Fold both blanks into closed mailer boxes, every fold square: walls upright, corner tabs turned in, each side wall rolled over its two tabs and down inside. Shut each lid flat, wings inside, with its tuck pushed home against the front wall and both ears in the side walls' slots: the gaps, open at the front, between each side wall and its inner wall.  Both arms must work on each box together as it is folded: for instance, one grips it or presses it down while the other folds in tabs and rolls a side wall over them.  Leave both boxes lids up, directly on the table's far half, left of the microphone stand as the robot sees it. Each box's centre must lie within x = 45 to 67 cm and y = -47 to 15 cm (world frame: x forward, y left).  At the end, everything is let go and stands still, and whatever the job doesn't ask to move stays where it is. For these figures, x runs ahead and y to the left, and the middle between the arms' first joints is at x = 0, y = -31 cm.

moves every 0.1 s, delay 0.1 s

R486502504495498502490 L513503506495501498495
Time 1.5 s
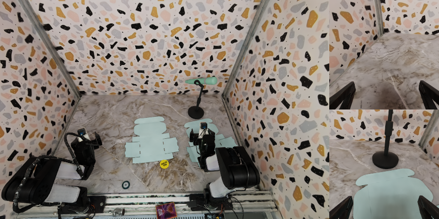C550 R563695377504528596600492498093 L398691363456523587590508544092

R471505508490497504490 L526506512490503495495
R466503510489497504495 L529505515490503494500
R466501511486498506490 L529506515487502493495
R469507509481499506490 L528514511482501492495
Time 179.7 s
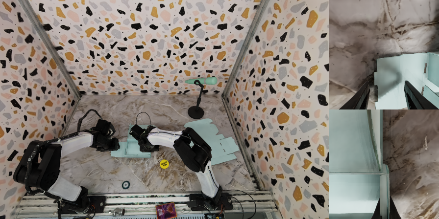C550 R488714354501596527600499500005 L435713355517595525598482501049

L498509494497501502500
L498506496
L498506496
L498506496
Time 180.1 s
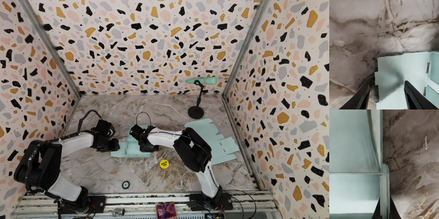C550 R488714354501596527600499500005 L435713355517596524598483500049

L498506496
L498506496
L498506496
L498506496
L498506496
L498506496
L498506496
L502503497
L506500497
L509499497
L511498498
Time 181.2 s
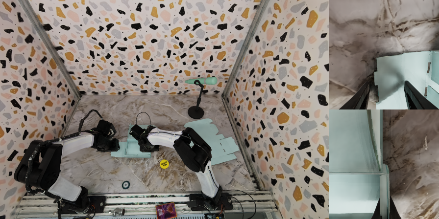C550 R488714354501596527600499500005 L435714355514596524599486499049

L511495498498499498493
L510491498498498497493
L508489498498498497488
L508486500498498497491
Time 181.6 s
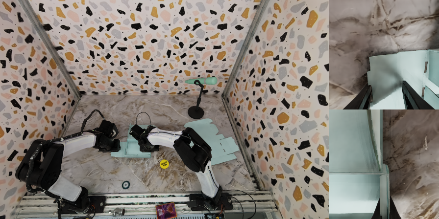C550 R488714354501596527600499500005 L437714354513596523599487499039

L509485502499498500487
L511485503500499502491
L512487503501499505489
L512489503501499507493
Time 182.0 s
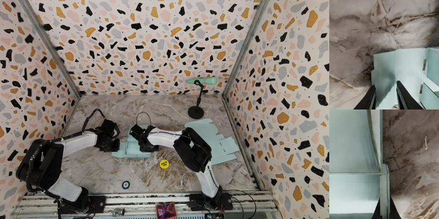C550 R488714354501596527600499500005 L439712353510597521600490499024

L505491504501498509489
L498492505501497510492
L496491505501496507484
L496491505502496504487
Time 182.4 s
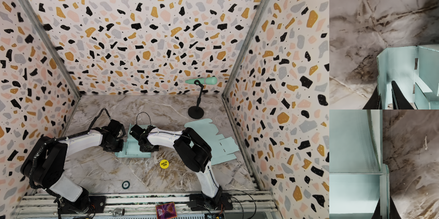C550 R488714354500596527600500500005 L441712353502598521600499497003

L497491505502497502500
L497492503
L497492504
L497492503
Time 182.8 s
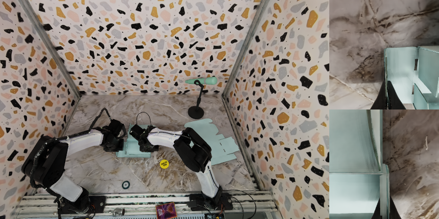C550 R488714354500596527600500499005 L441712354501598521600499499001

L497493503
L497495503
R502500499 L498496502
R502500499 L498497502
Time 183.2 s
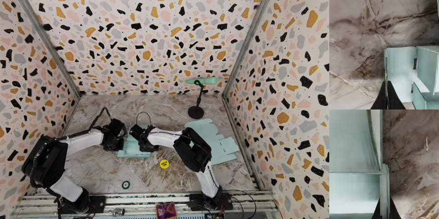C550 R488714355500596527600500499005 L441711354500598521600500499001

R502500498 L499497502
R502500499 L499497502
R502500498 L499497501
R502500498 L499497502
R502500498 L499498502
R502500498 L499499502
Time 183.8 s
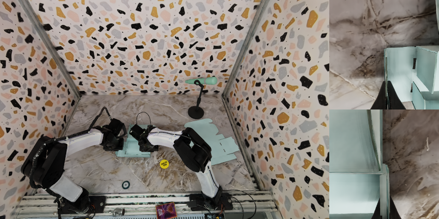C550 R488714355500596528600500499005 L441710354500598521600500500001

R502500498 L499499502
R502500498 L499499502
R502500498
R503500498
R503500498
R503500498
R503500498499500498514
R502500498499500499512
R502499498499500499507
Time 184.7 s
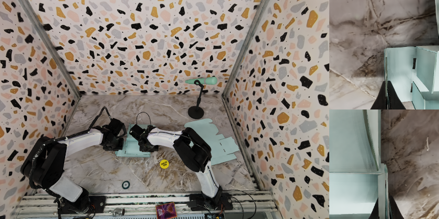C550 R488715354501596527600499499018 L440710354498597523600502499001

R500496499 L502501499
R500496500 L502502499
R500496500 L502501499
R499496500500500500516 L502502499
R499496500500500501516 L502502499
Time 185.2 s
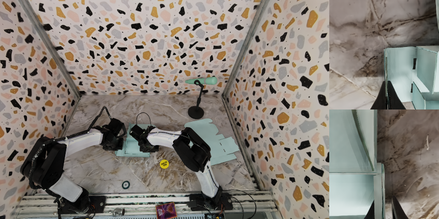C550 R489715354502597526600498499025 L440710354498597523600502499001

R497496501501500501509 L502502499
R494495504502500503500 L503502499
R494495504502500503500 L503502499
R494495504502500503500 L503501499
R494482504502500503500 L503501499
R495469504502500503500 L503502498
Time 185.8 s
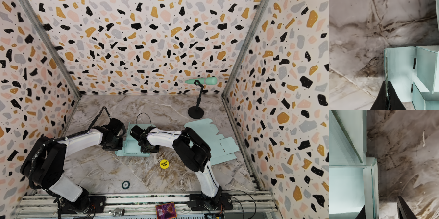C550 R490715353504597525600496499033 L440710355498597523600502500001

R495461504502500503500 L503502498
R496457503502500503500 L503502498
R498456501 L502502498
R500457500 L502502498
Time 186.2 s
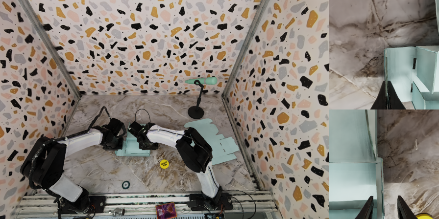C550 R488705354502597526600498499033 L440710355499597523600501500001

R495466499503501508491 L501502498
R490475498506501514491 L501502498
R485485497508501520486 L500501498
R479494498510501524490 L500501498
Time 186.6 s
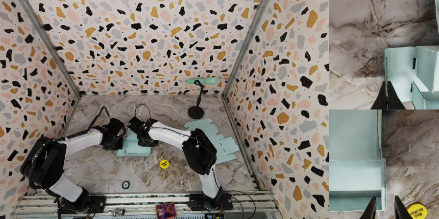C550 R488697354496595530600504499021 L440710355500597523600500500001

R471501500510501525488 L499501499
R466505503511502526493 L499501498
R461509504512502526494 L499501499
R460512503512502526500 L500501498
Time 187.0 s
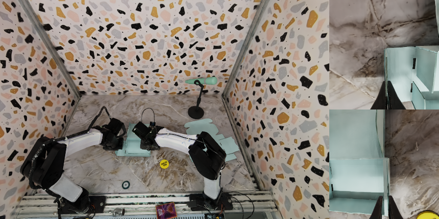C550 R486703353483591537598519497006 L441710355500597523600500500001

R464513504511502523495 L499501499
R470512507510502520500 L499501499
R475506508508501516500
R480509508506501512500
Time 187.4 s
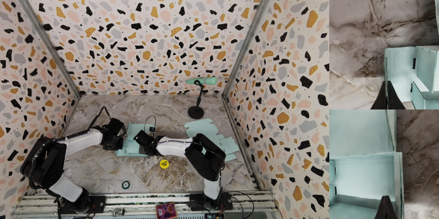C550 R481709353472586543595532498000 L440710355500597523600500500001

R484512506504500509500
R488515503503500507500
R490514502502500505500
R490511502502500505500
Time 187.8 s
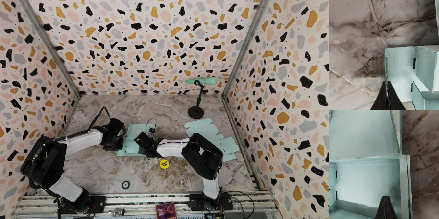C550 R480713354469584545593536498000 L440710355499597523600501500000

R491511501502500505500
R493513499501500504500
R495514498501500504500
R496516496
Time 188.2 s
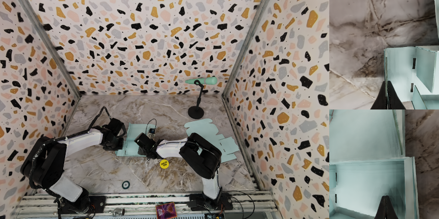C550 R478714355467582547593538498000 L440710354499597523600501500000

R497515496
R497513496
R497513495
R497513495
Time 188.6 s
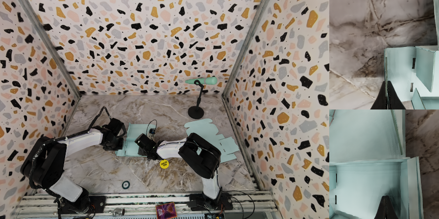C550 R478715355466581548592539498000 L440710354499597523600501500001

R498513495
R498513495
R499512494
R500512494497499499500
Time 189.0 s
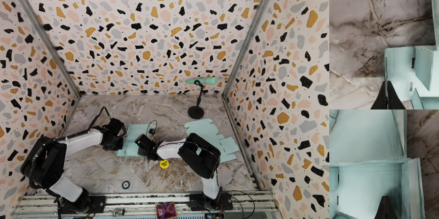C550 R478715355465580549591541499000 L440710354499597522600501500001

R501512494497499498500
R501512493497498498500
R501512493497498498500
R502512493496498498500
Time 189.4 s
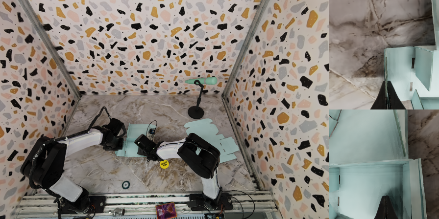C550 R477715355465579550591541499000 L440710354499597522600501500001

R502512493496498498500
R502512493496499498500
R502512493496499498500
R501502497495498498500
R500492500494497498500
R499485502493496498500
R497479504494496499500
R497467504495496499500
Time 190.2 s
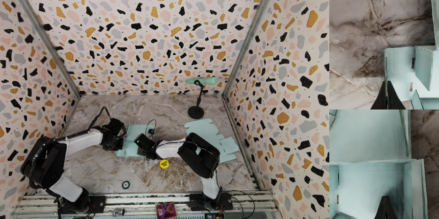C550 R477715354466583544592538498000 L440710354499598522600501499001

R497456501497497499500
R497453491497496499500
R498452481497497500500
R498458469497496501500
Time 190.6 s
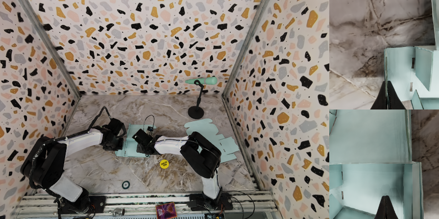C550 R478709353471587539594533497000 L440710354499598522600501499001

R496465459497497502500
R496472463498498502500
R500479462497499502500
R504485462496500501500
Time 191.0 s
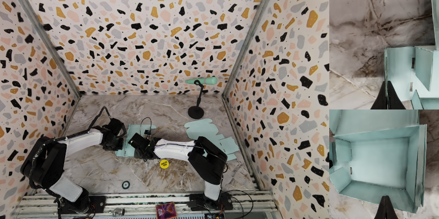C550 R476704340470589534595532501000 L440710354499598522600501499001

R505486469497501501500
R502498484
R501511498501502504500
R501510504502502504500
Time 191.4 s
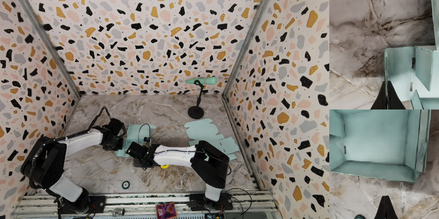C550 R478708331472591530596529501000 L440710354499598522600501499001

R496510510502502505500
R491509516503502506500
R490503524503502506500
R491496529503501505500
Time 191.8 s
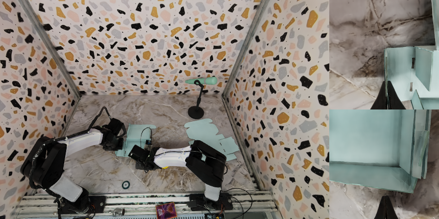C550 R479715332473592530596529499000 L440710354499598522600501500001

R491487527503500505500
R490485523502499505500
R490485521502498505500
R490485521502498505500
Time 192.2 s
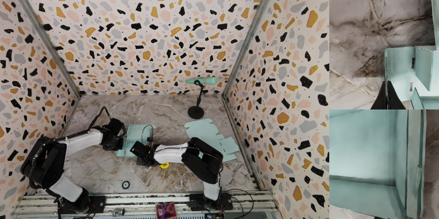C550 R479716338473591531596529498000 L440710354499598522600501500001

R490485518502498505500
R490485514502498504500
R489485510502498504500
R490485509502498504500
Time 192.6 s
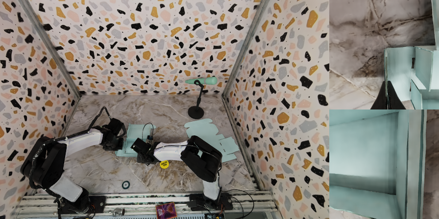C550 R479716340473591530596529498000 L440710354499597522600501500001

R491479497502499504500
R491472485502499504500
R491461488502499504500
R491449496503500505500
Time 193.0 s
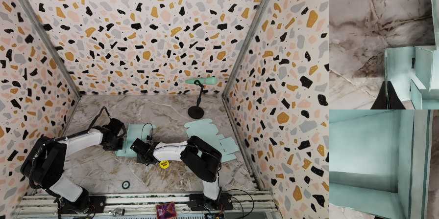C550 R478714337473592529596529500000 L440710354499597522600501500001

R492448514504502506500
R494452525505503506500
R498470536505503505500
R500482542506502504500
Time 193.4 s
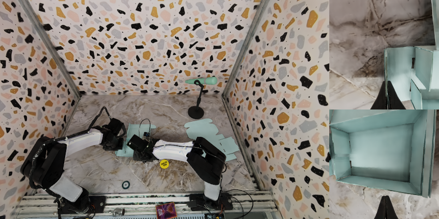C550 R475704342469589532594533499000 L440710354499597522600501500001

R498490541506501504500
R493494542507500506500
R489492543509500508500
R487486534508500508500
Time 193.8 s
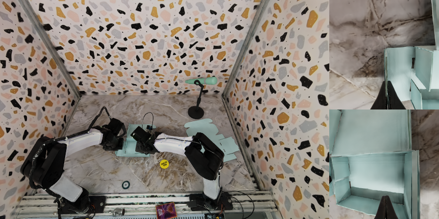C550 R478706354470588536594533496000 L440710354499597522600501500000

R486482523507499508500
R487494511506498507500
R489506506505498505500
R492514503504498504500
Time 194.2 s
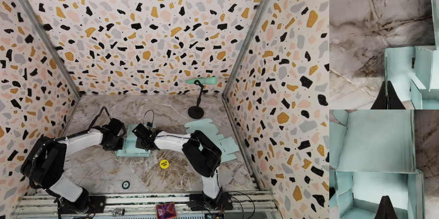C550 R475706358467585540593537498000 L440710354499597522600501500000

R495519501502499503500
R495515501503499503500
R493508502503499504500
R492501503504499504500
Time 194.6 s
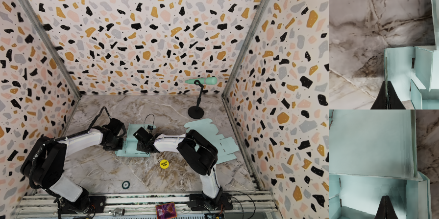C550 R476714358468586539593536497000 L440710354499597522600501500000

R493499504503499504500
R493500504503499504500
R495500503503499503500
R496503501502499502500
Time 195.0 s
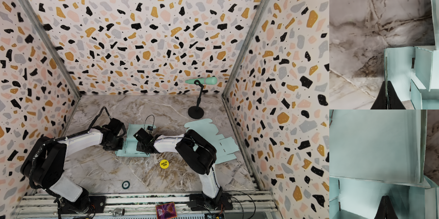C550 R475715359466585541592538498000 L440710354499597522600501500000

R498506499
R499508499
R501511497
R502512497
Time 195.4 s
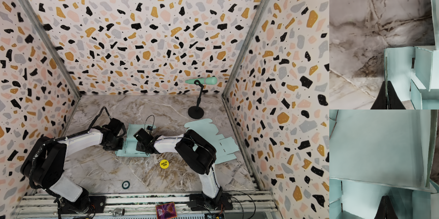C550 R474715359464583542591541499000 L440710354499597522600501500000

R502511496
R503511495
R504511495
R504511495
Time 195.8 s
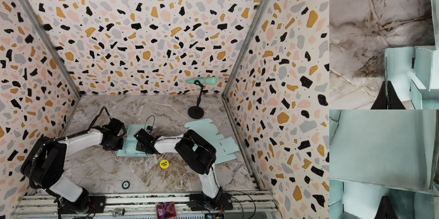C550 R474715360463582543591542499000 L440710354499597522600501500000

R504512495
R504511495498499497500
R504511495498499497500
R504511494498499497500
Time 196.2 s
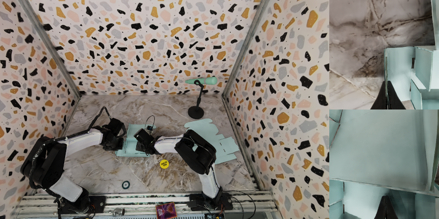C550 R474715360462582543591542499000 L440710354499597522600501500000

R505511494498499497500
R505511494498499497500
R505511494498499497500
R505511494498499496500
R505511494497499496500
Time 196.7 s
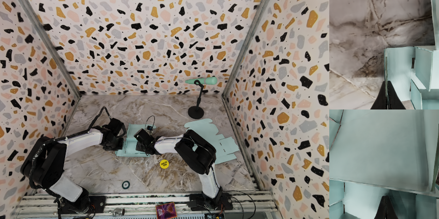C550 R474715360462581544590543500000 L440710354499597522600501500000

R505511494497499496500 L503496500
R505511494497499496500 L506491500502500500500
R505511494497499496500 L508486500
R505511494497499496500 L510482500504500500500
R506511494497499496500 L514481500503500499500
R505511494497499496500 L516481501503500498500
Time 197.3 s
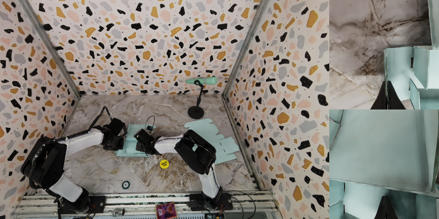C550 R474715360462581544590543500000 L441708354496597524600504500001

R506511494497499496500 L519482501502500497500
R506511494497499496500 L521483501502500496500
R506511494497499496500 L523486501502500496500
R505511494497499496500 L525488501502500495500
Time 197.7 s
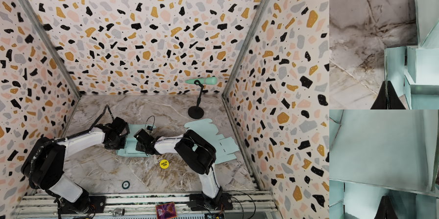C550 R474715360462581544590543500000 L443705354494597524600506500001

R506511494497499496500 L527491501502500495500
R506511494497499496500 L528493501501500494500
R506511494497499496500 L523496501500500495500
R506511494497499496500 L517500501500500495500
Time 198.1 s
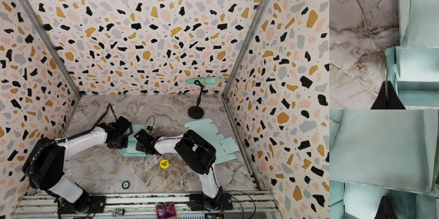C550 R474715360462581544590543500000 L449702354495596526600505500001

R506511494497499496500 L511502501499500496500
R506511494497499496500 L509502501499500497500
R506511494497499496500 L508502501499500497514
R506511494497499496500 L508502501499500497512
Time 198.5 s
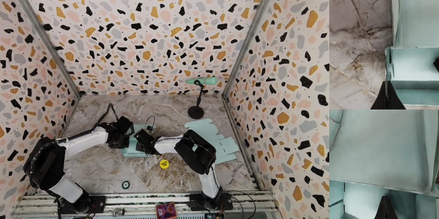C550 R474715360462581544590543500000 L450702354497596526600503500003

R505511494497499496500 L506502501500500498508
R505511494497499496500 L503498501
R506511494497499496500 L501496501
R506511494497499496500 L500497501
